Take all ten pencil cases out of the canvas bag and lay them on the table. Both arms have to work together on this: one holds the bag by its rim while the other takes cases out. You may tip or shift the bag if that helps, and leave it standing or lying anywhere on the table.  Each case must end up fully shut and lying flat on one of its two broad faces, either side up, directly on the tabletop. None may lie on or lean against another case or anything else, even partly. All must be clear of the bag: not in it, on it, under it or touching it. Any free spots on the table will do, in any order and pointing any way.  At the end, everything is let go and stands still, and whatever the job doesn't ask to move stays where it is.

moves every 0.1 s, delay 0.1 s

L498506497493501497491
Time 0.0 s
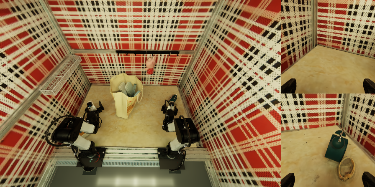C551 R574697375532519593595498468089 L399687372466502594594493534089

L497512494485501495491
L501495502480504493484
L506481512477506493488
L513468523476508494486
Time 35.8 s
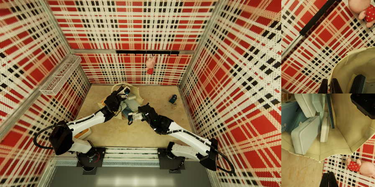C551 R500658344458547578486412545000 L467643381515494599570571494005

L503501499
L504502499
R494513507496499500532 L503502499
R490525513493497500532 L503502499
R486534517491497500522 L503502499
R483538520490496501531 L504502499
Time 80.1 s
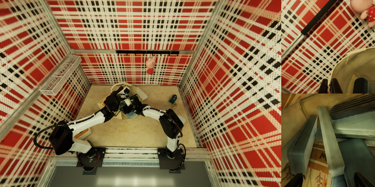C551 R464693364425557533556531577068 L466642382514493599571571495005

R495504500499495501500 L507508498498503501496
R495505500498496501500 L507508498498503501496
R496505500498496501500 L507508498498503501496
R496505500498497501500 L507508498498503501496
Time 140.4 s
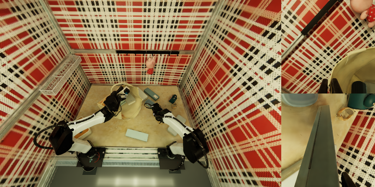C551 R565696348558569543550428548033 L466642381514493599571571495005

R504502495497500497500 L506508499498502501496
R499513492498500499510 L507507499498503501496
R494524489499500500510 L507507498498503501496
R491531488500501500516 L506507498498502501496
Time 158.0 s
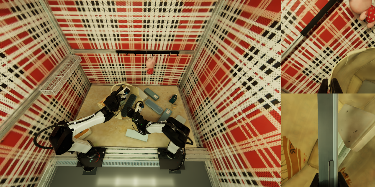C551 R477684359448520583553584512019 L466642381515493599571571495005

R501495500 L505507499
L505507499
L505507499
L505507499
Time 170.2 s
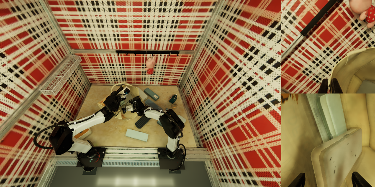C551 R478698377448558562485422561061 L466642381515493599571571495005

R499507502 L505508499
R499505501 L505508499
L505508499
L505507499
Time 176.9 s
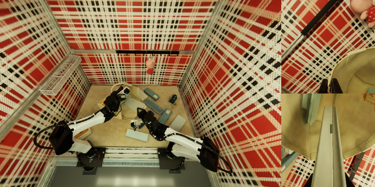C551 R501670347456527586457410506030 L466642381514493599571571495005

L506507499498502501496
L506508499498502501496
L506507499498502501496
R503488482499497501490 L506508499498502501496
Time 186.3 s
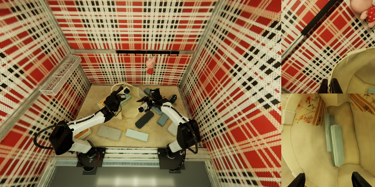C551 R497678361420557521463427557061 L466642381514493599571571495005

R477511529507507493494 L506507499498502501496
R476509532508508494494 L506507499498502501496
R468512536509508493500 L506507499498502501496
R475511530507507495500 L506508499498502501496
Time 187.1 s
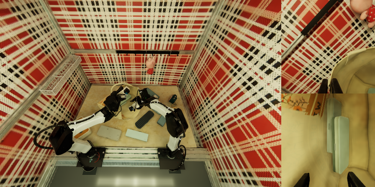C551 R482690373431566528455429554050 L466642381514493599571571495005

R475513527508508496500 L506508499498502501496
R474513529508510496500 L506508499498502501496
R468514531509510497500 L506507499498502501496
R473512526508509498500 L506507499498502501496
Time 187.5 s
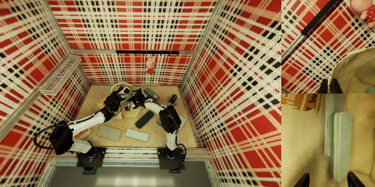C551 R474697378436569533452430553050 L466642381514493599571571495005

R479512523508509498500 L506508499498502501496
R483507523508509498500 L506508499498502501496
R482504523508509499500 L506507499498502501496
R482504521507508499500 L506508499498502501496
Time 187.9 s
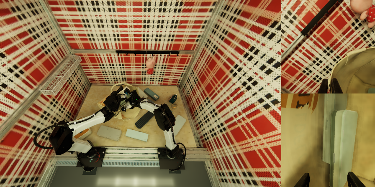C551 R468703382440570539452430552050 L466642381514493599571571495005

R484504517506507500500 L506508499498502501496
R487503516506507500500 L506507499498502501496
R488502515505507500500 L506507499498502501496
R488501514505506500500 L506507499498502501496
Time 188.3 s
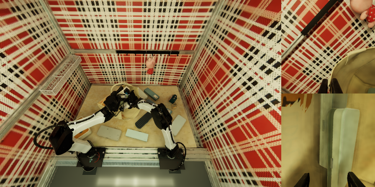C551 R465706385444571543451430552050 L466642381514493599571571495005

R488501514505506501500 L506507499498502501496
R488502513505505501500 L506508499498502501496
R490501512505505501500 L506507499498502501496
R491499511504504501500 L506508499498502501496
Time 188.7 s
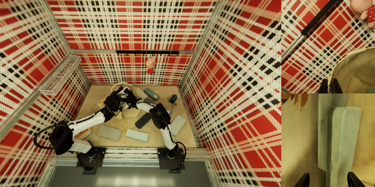C551 R463707386446571545452429552050 L466642381514493599571571495005

R493496509504504502500 L506508499498502501496
R493495509504504502500 L506508499498502501496
R493496508503504502500 L506508499498502501496
R493496508503503502500 L506508499498502501496
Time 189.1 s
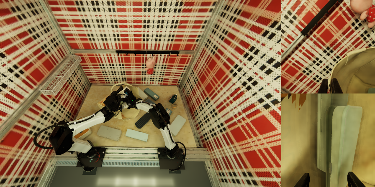C551 R463708387446570546452429552050 L466642381514493599571571495005

R494497507503503502500 L506507499498502501496
R496498505 L506508499498502501496
R499499503 L506507499498502501496
L506508499498502501496
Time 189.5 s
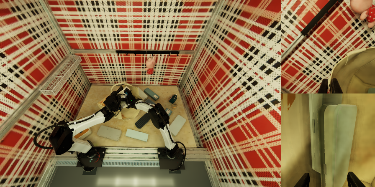C551 R462707389446568549454427551050 L466642381514493599571571495005

L506507499498502501496
L506508499498502501496
L506508499498502501496
L506507499498502501496
R492506502500500499500 L506508499498502501496
R485511505501501498500 L506507499498502501496
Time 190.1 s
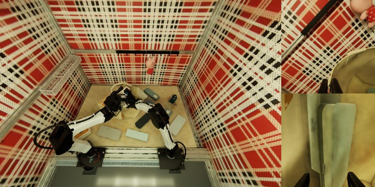C551 R461707389447568550455427551050 L466642381514493599571571495005

R483517507 L506507499498502501496
R487521505 L506508499498502501496
R496521503 L506508499498502501496
R501517502 L506507499498502501496
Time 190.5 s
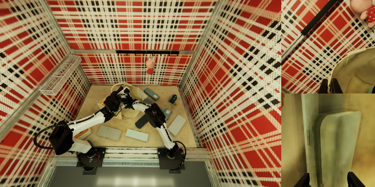C551 R456712391448569551454427550050 L466642381514493599571571495005

R502509502 L506508499498502501496
R503507500 L506508499498502501496
R504508499 L506507499498502501496
R505509498 L506507499498502501496
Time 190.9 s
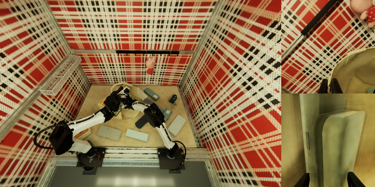C551 R455713392447567552455426550050 L466642381514493599571571495005

R508509494 L506507499498502501496
R511508491 L506507499498502501496
R514505488 L506507499498502501496
R517502485498500498500 L506508499498502501496
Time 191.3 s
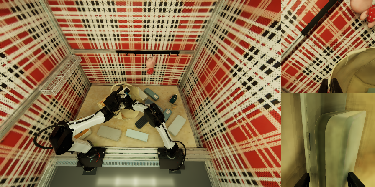C551 R455714392446565553456424548050 L466642381514493599571571495005

R519501483496500496500 L506508499498502501496
R518500484496500496500 L506508499498502501496
R517499486496500496500 L506507499498502501496
R515500487496500496500 L506508499498502501496
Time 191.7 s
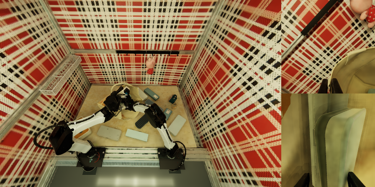C551 R457713390446565554456424548050 L466642381515493599571571495005

R513500489496500496500 L506508499498502501496
R510500493496500497513 L506508499498502501496
R507500495496500497513 L506507499498502501496
R504498498497500497507 L506507499498502501496
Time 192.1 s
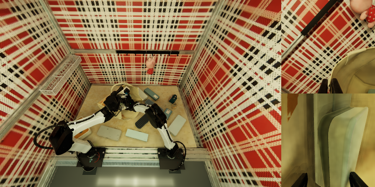C551 R458714389447566553455425549058 L466642381515493599571571495005

R502495500 L506508499498502501496
R502494501 L506507499498502501496
R503497500 L506507499498502501496
R504499499 L506507499498502501496
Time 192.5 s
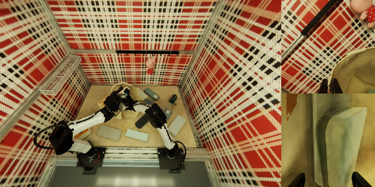C551 R458713389447567552455426549062 L466642381515493599571571495005

R504500499 L506507499498502501496
R504500499 L506508499498502501496
R503499500 L506507499498502501496
R502497500 L506507499498502501496
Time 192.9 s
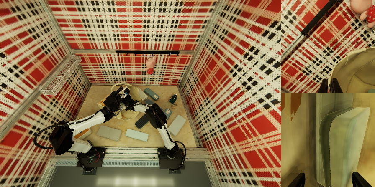C551 R459714388448568551454427550062 L466642381515493599571571495005

R501496501 L506508499498502501496
R500496501 L506507499498502501496
R500496500 L506507499498502501496
R499496500 L506507499498502501496
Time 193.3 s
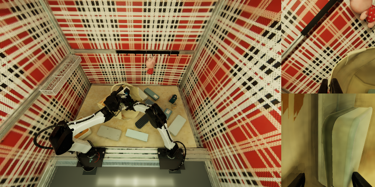C551 R459714388448569551453428551062 L466642381515493599571571495005

R499496500 L506508499498502501496
R500496500 L506507499498502501496
R495494505501500501495 L506507499498502501496
R490493509501500501495 L506507499498502501496
R486496513 L506507499498502501496
R486507513 L506508499498502501496
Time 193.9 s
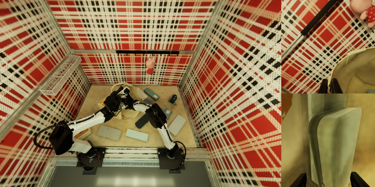C551 R457709390447567552455425549058 L466642381515493599571571495005

R494528506497500497500 L506507499498502501496
R500540499495500495500 L506507499498502501496
R502536497496500496500 L506507499498502501496
R502531498497500497500 L506508499498502501496
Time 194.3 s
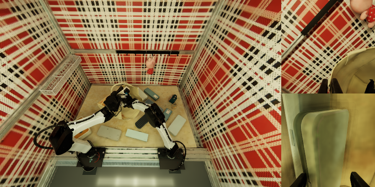C551 R454709393446565553456424548058 L466642381514493599571571495005

R505524496497501497500 L506508499498502501496
R508519493 L506507499498502501496
R510517491 L506507499498502501496
R512513489 L506508499498502501496
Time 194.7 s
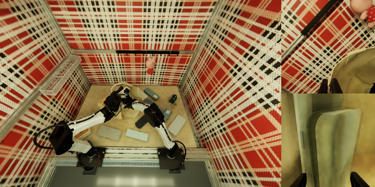C551 R455713392448568551454427550058 L466642381514493599571571495005

R511503491 L506508499498502501496
R513503489 L506508499498502501496
R511503491 L506508499498502501496
R508503493 L506507499498502501496
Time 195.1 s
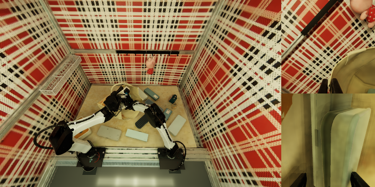C551 R457714390448568552454426550058 L466642381514493599571571495005

R506504495 L506508499498502501496
R506504496 L506508499498502501496
R506504496 L506507499498502501496
R506498496499500499505 L506507499498502501496
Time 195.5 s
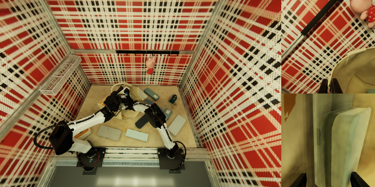C551 R457714390448568552454426550058 L466642381514493599571571495005

R506492496499500499505 L506507499498502501496
R504492497 L506507499498502501496
R502491498 L506507499498502501496
R500493499 L506508499498502501496
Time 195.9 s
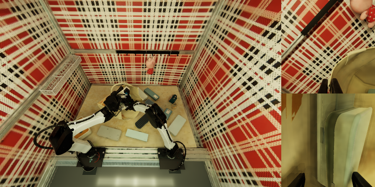C551 R459713388448569551454427551062 L466642381514493599571571495005

R500495499 L506508499498502501496
R500496499 L506508499498502501496
R500495500 L506507499498502501496
R500495500 L506508499498502501496
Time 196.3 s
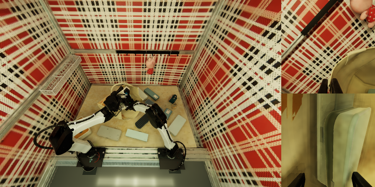C551 R459713388448569551453428551062 L466642381514493599571571495005

R500496500 L506507499498502501496
R500497500 L506508499498502501496
L506508499498502501496
L506507499498502501496
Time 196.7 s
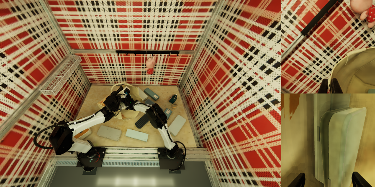C551 R459712388448568551454427551062 L466642381514493599571571495005

L506508499498502501496
L506508499498502501496
R495501505501499501500 L506507499498502501496
R490501510502498503500 L506507499498502501496
R486501514503498505500 L506508499498502501496
R482501519504497506500 L506508499498502501496
R482506519505497507494 L506507499498502501496
R484512517505498506494 L506507499498502501496
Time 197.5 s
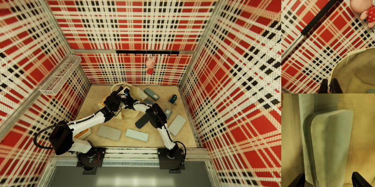C551 R456708391445564553456424548061 L466642381514493599571571495005

R489514512504499504500 L506508499498502501496
R491512509503499503500 L506507499498502501496
R493505508505499506495 L506508499498502501496
R494500507508499508495 L506507499498502501496
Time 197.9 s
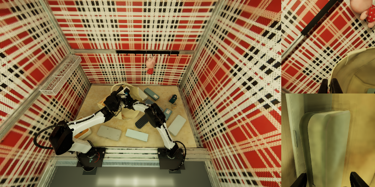C551 R454709393442561554459421545056 L466642381514493599571571495005

R494495507510499511493 L506507499498502501496
R494487508512500514495 L506507499498502501496
R494484508511500512500 L506508499498502501496
R494483508508500509500 L506508499498502501496
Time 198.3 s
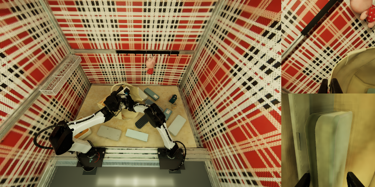C551 R454711393439555557463417541048 L466642381514493599571571495005

R494482508506500508500 L506508499498502501496
R495484507505500506500 L506508499498502501496
R496485507504500506500 L506508499498502501496
R496487506504500505500 L506507499498502501496
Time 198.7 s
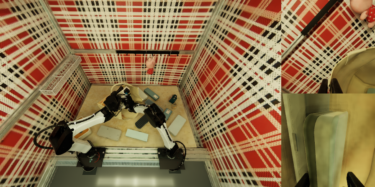C551 R454710393437551559465414538048 L466642381514493599571571495005

R497489505503500505500 L506507499498502501496
R498492504502500503500 L506508499498502501496
R499496502 L506508499498502501496
L506508499498502501496
